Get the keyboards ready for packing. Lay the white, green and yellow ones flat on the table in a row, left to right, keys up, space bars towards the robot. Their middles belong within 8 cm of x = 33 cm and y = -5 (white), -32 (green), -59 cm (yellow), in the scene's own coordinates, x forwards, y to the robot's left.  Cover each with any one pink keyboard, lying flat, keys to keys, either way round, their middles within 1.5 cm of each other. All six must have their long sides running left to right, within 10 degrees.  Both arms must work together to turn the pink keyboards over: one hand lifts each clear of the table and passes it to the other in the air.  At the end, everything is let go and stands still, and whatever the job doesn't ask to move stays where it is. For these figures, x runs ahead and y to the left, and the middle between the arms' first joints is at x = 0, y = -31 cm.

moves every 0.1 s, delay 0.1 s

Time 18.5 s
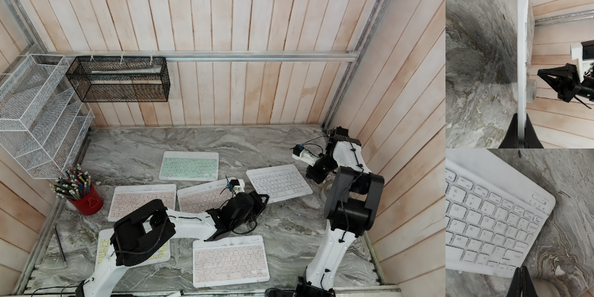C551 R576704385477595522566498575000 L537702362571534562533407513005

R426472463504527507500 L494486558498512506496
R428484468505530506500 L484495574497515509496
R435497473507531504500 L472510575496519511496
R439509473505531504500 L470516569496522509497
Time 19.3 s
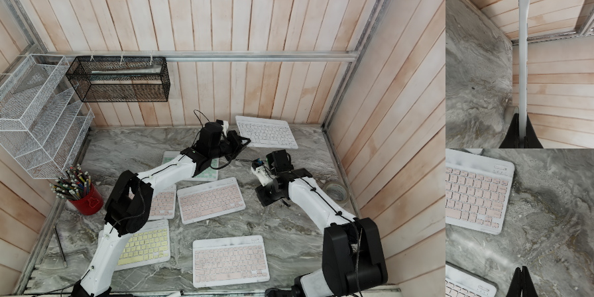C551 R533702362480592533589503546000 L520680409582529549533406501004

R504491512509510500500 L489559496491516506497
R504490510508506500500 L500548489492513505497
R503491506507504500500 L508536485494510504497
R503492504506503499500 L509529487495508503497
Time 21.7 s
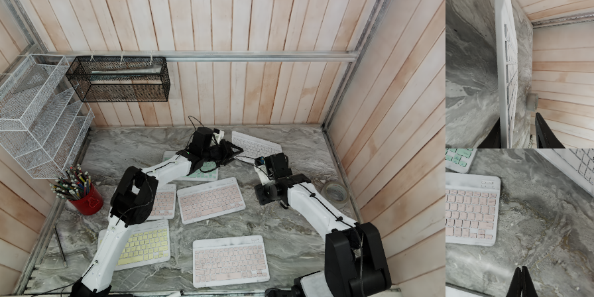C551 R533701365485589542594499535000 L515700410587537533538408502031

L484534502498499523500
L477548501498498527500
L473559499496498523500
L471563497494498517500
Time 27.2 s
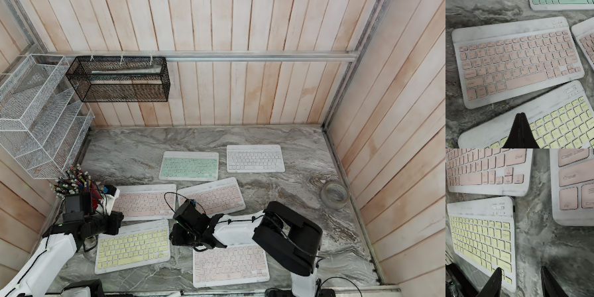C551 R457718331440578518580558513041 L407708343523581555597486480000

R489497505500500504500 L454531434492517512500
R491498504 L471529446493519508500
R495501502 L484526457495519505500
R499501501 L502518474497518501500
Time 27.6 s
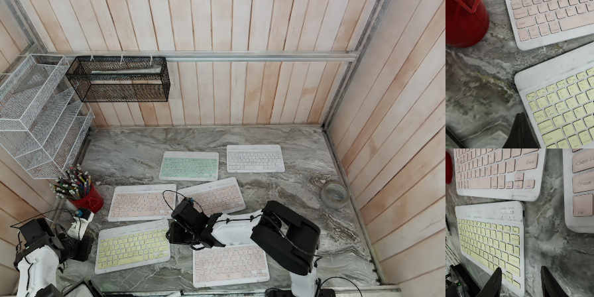C551 R454717332438576518578561513041 L386715326510587549598501478000

L510511485498514498500
L514505493499510497500
L514503495500506495500
L514503495499504494500
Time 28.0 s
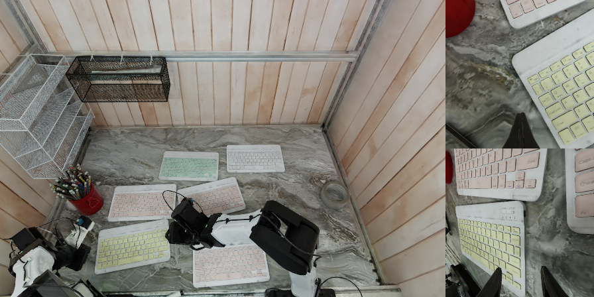C551 R454717332437576518578561513041 L384718322512588546594505467000

L514504495499502494500
L512504495498501494500
L509503496499500495500
L505501498
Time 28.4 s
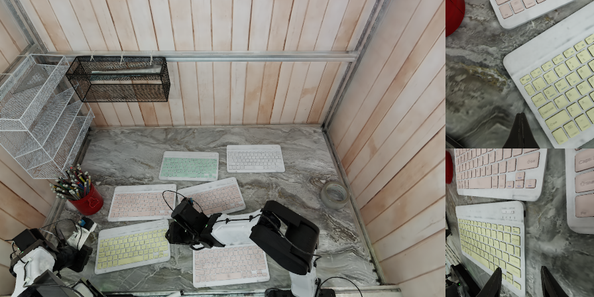C551 R454717332437576518578561513041 L387718321516588545593501464000

L502501499
hold
hold
hold
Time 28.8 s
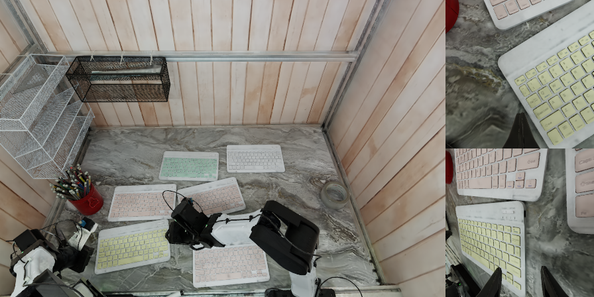C551 R454717332437576518578561513041 L388719321518587545593499464000

hold
R495499500500501500500 L495500501
R490498501 L491500501
R492505501 L492505502
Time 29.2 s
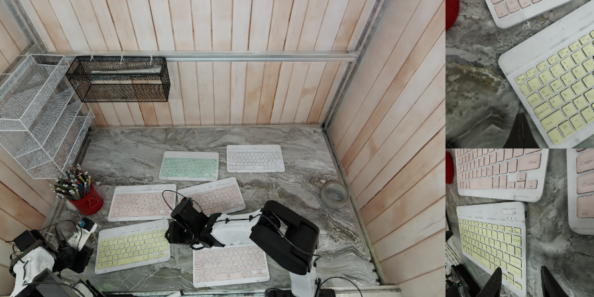C551 R453717333437575518577562513041 L388719320518588545594499465000

R496514498 L493509504
R501520496 L493509505502501503500
R501519496 L494509505502501503500
R505516494 L495507504502501503500
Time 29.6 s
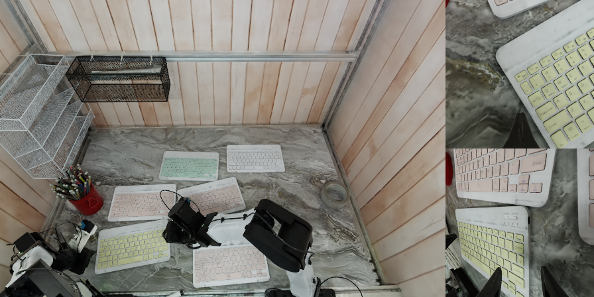C551 R451719334437575518578562513041 L387723320520588543594496465000

R510516492 L494506504502501503500
R512519491 L496504503502501503500
R514522490 L497503502501500503500
R510527488498501496500 L500504500
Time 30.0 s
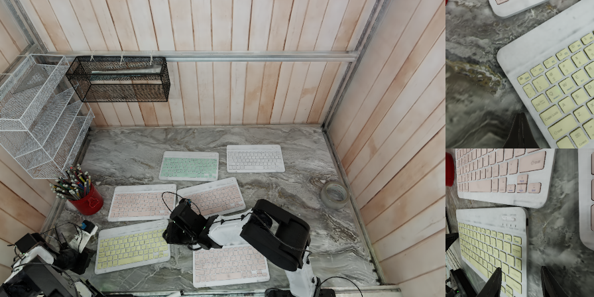C551 R450720334434573520575564514041 L387724321520587545593497464000

R506531487498501494500 L501504498
R501532486497501493500 L503505497
R499532485496501491500 L504505497
R500532485495501490500 L505505496
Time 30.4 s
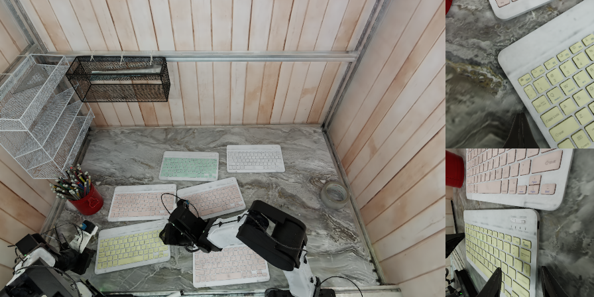C551 R446720334430568522572568516041 L387724321518587547593500464000

R502532484494501489500 L505505496
R502531482493500495500 L508505494496500499500
R501531480492499502500 L511506493496500498500
R497529476491498507500 L517507491496500497500
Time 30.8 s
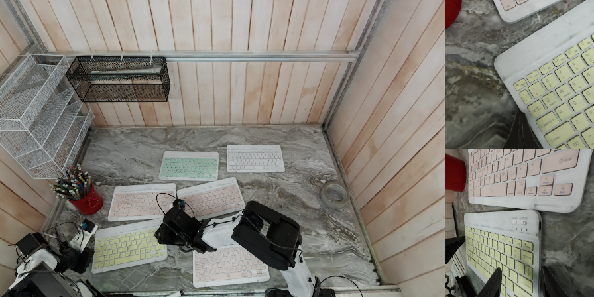C551 R443720335431568525572568515041 L385723322514586549594504465000

R492527472490497511500 L523507490495500496500
R500500500500500500500 L500500500500500500500
R500500500500500500500 L500500500500500500500
R504502498499499495500
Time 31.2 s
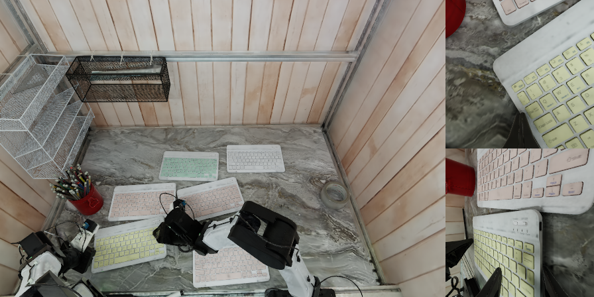C551 R441720335427563526567573513041 L385723323510586550593509465000

R505502496499499497500 L501498500
R505502497 L502499499
R505502497 L502499499
R505512486496498499500 L511502496497502497500
R504523474493496502500 L520505491495502494500
R504529467490495504500 L525507488493502492500
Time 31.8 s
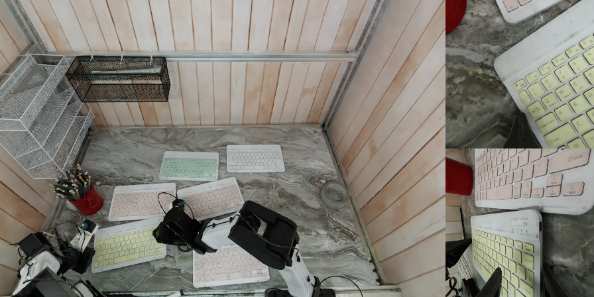C551 R441720335427564526568572513041 L385723322511586550593509465000

R502524469490495505500 L523507488493501491500
R500520471489494505500 L521508487493500491500
R498515473489493505500 L519508487493500491500
R497510476490493505500 L516508488494500492500
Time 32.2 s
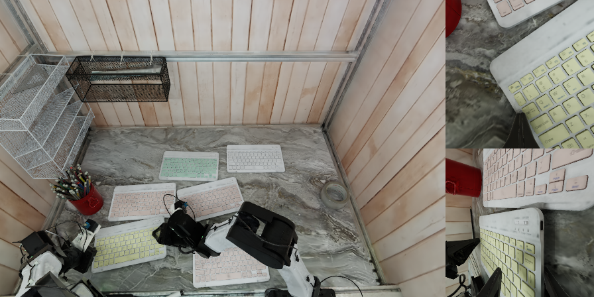C551 R441719334422557525561579511041 L387723323512586550593508464000

R498511477491493503500 L513508489493500493500
R499511479493494501500 L510507490494500493500
R500496482493494505487 L508506491494500493500
R500484484493495508487 L507506492494500494500
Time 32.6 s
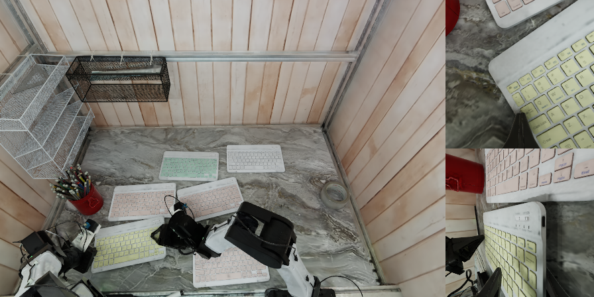C551 R440720333419555522558581509039 L387723323513586549593507464000

R498473486494495511492 L507505493495500495500
R496467491496496511500 L506505492495500496500
R495461494498497515471 L504505493495500497500
R494458497499498517471 L502505493495500497500
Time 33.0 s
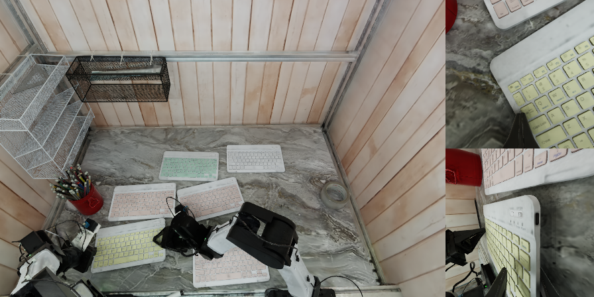C551 R441719329417554516555583506024 L387723323515586549593504463000

R494460498499499517483 L501504494495500497500
R497475496498499511488 L503505493495500497500
R503493494498499505492 L503504493495500497500
R507504494498499500494 L504504493496500498500
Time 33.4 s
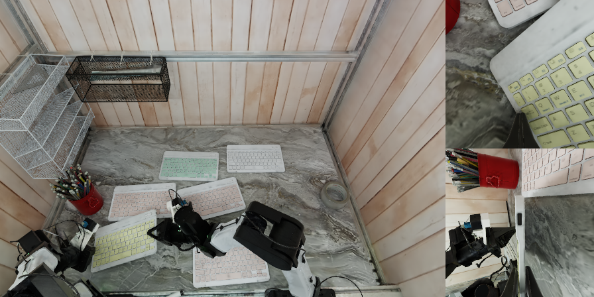C551 R437705330408537515538592505007 L386723323516586548593504464000

R507503496499499500495 L502501493496500498500
R508503496498499499495 L501498493496500498500
R508503497 L500496493495500498500
R508502496 L499495494496500498500
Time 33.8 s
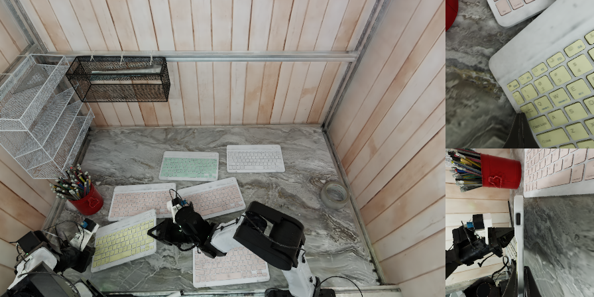C551 R437704330408535515536593506005 L387723322517586547593502463000

R508502495 L498495496497500499500
R507502495 L497496498
R507502495 L496496500
R507502494 L495497501
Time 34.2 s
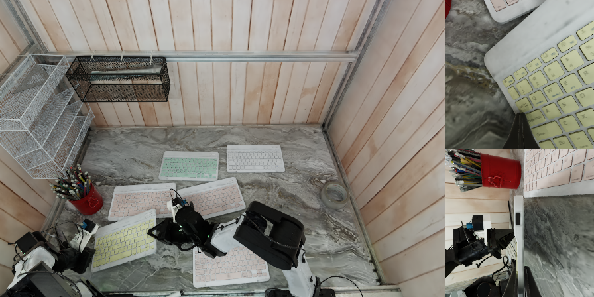C551 R437704331408535515536593506005 L388722321519587545593498463000

R507502495 L495497501
R506502495 L494497501
R504502497 L494497502
R502502498 L495498502
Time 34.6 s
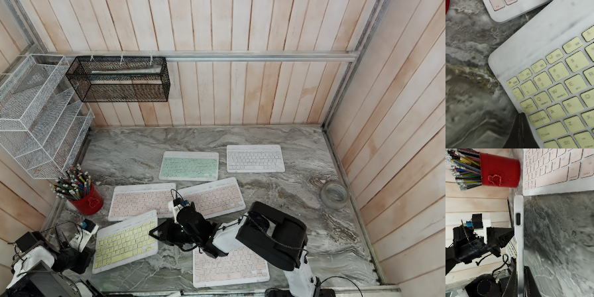C551 R438704330408536514537593505005 L388722321520587545593498463000

R501503498 L497499501
R501503498 L497500500
R501502498 L498500500
R501503499
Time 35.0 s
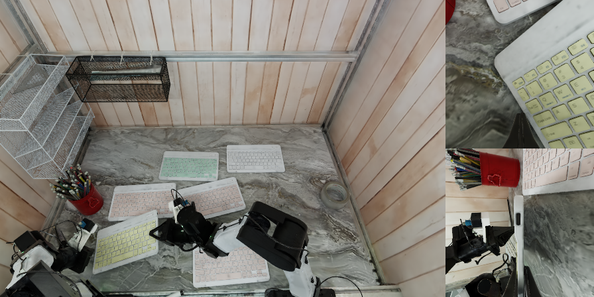C551 R439704330408536514537593505005 L387721321519587545593499463000

R501503499
R500502499
R500502499
R501502500
R501502500
R500502500
R500502500
R500502500
R500502500
R500502500
R500502500
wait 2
R500495500 L493489499
R500488500 L486478498
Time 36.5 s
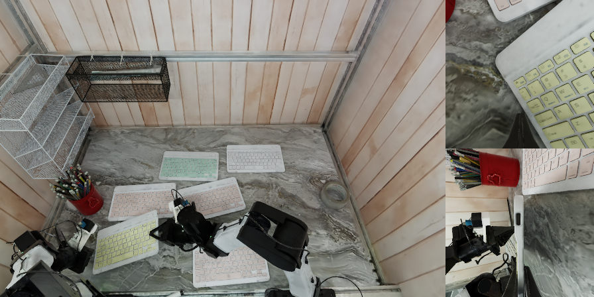C551 R439704329408536513537593504005 L386721321518588544593499463000

R514482511500501501496 L494463504502498496540
R527477521500501504496 L511456508503497491540
R544471536500501508496 L536448517505494480540
R554464547502502512496 L552441525508489470522
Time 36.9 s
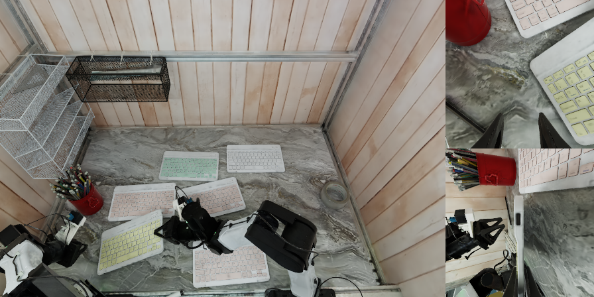C551 R445703331409539511539592500005 L382709324515586548594502466042

R558456552504501516496 L563440534508485459514
R556450551507499518496 L567443538506483452500
R554445549510497520496 L569448542501483445500
R553443546512496521496 L567451546498483442500
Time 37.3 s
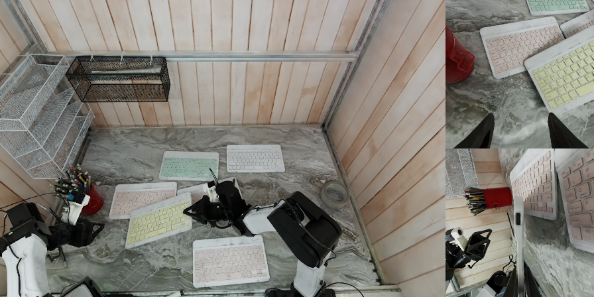C551 R467700349408536516534593488005 L399692334536574557593475473060

R553444543513494521496 L563455550495485441500
R553445542514492521496 L560457553492488441500
R551450542516492520496 L557466552488493442500
R549456544516491519496 L556472550485496443500
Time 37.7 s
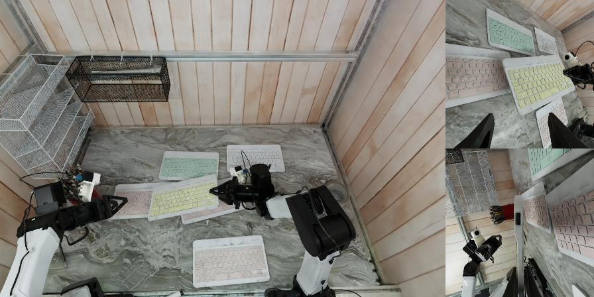C551 R489694365405523519520596483005 L420680348563550559569429486060

R539470535516492516496 L550478545485500449500
R530479526515492512496 L544479541487502454500
R514479513516492508496 L533481532492503464500
R502475506517492506496 L526484523496504472500
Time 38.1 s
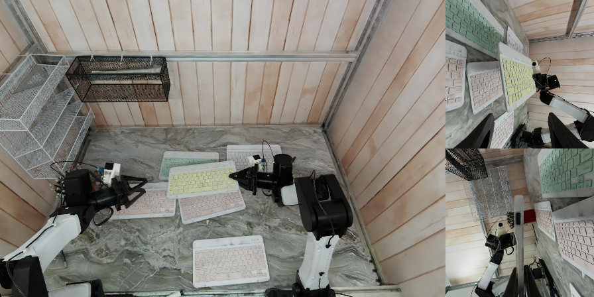C551 R504692377403510520507598482005 L435680361581527552528404506060

R497473504517494504496 L516483512501503482500
R497476505516496503496 L509484504504502489500
R498480506515498502496 L504487499505502494500
R498480507515498502496 L503493497504502497500
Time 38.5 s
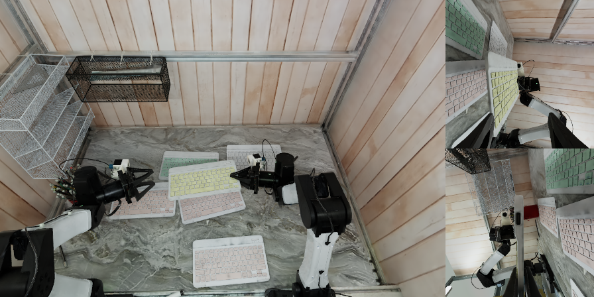C551 R504690376401507515504599484005 L440677367585514551510401510060

R498483507514499502496 L503498496503502499500
R499487505511499501496 L503501496
R499493502508500501496 L502501496
R499496501505500500496 L502501498
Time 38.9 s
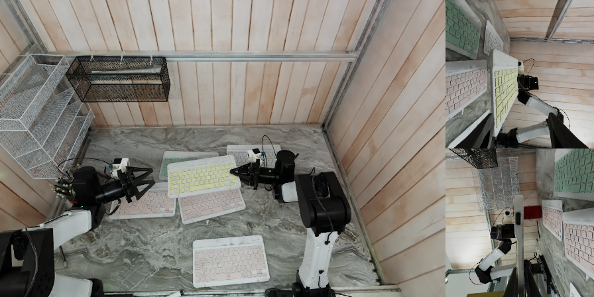C551 R504687378401504514503600493005 L440676366586512550509401508060

R500497501503501500496
hold
hold
hold
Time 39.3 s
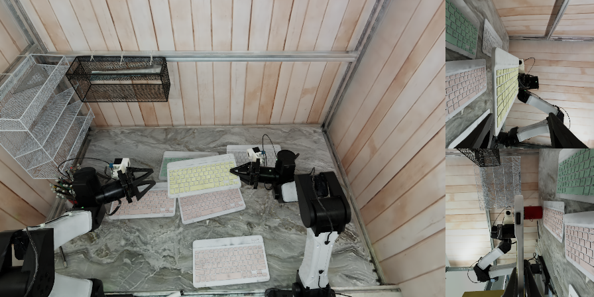C551 R504686378401503514503600496005 L440676366586511550509401507060

hold
L502515498502498493500
L505528497505497487500
L509532500504497488500
L511514507509496492500
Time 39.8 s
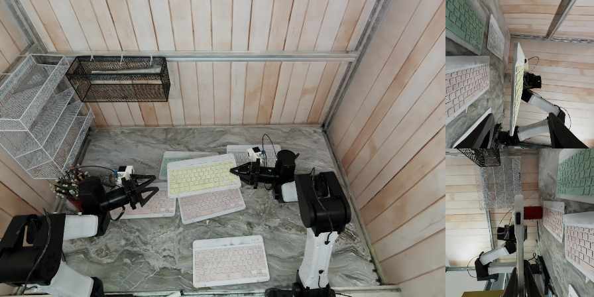C551 R504686378401503514503600497005 L442687364587509549503401513060

L516484515516496496500
L518477517515496497500
L517481518510495498500
L508486517506494498500
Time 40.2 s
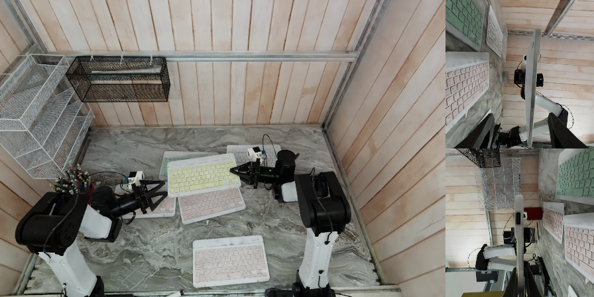C551 R504686378401503515503600497005 L449690364588502547499400507060

L505492516503494499500
L504494516502495499500
L506494516502496499500
L506496515501496499500
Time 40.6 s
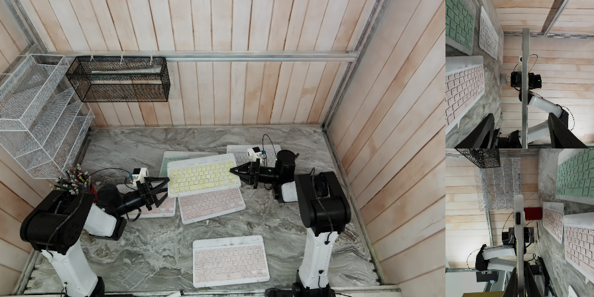C551 R504686378401503515503600497005 L452688366587500548498400503060

L505496514501495499500
L504496513500495499500
L504496513500496500470
L503496513500496500470
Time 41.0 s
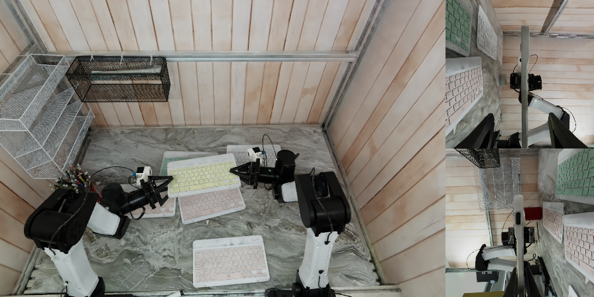C551 R504686378401504515503600496005 L455688368587499549498400503053

L501497512500496500460
L499498511500496500469
L498499510500496500483
L498499510500496500495
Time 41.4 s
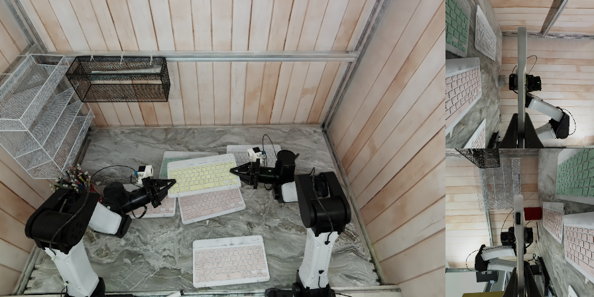C551 R504686378401504515503600496005 L456687368587499549497400503006

L498499510501496500495
L498499510501496500495
L498499509501496500495
L497499508501496500495
L497499508500496500495
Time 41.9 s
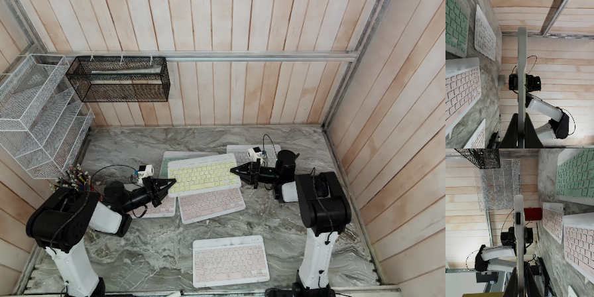C551 R504686379401504516503600497005 L457687369587499549497400503006

R498500499 L497500507500496500495
R498500499 L497500507500496500495
R498501499 L497500506500496501495
R498501499 L497500506500496501495
